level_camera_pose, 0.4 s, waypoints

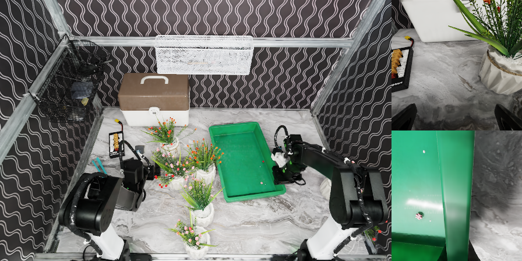R 343 861 433, -14 99 7, 98 13 14, 11. L -210 831 513, 0 42 91, 100 4 -2, 99. Camera 894, 1 77 63, 100 -1 0
R586715358486599507598513514011 L448708378500542591600504498099

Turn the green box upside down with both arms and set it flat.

R588710358486599503597513520000 L448706377500548588600505497099
